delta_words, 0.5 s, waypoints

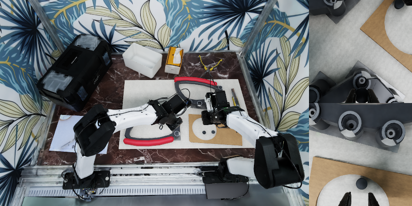R 259 838 389, -7 92 38, 99 2 14, 23. L 97 818 367, 37 89 28, 59 1 -81, 17. Camera 887, -1 87 49, 100 1 0

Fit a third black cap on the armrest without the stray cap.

R right 4 down 6 away 4 tipaway 1 cw 1 tipright 1 open 1 L right 4 up 4 away 1 cw 1 tipright 1 close 8
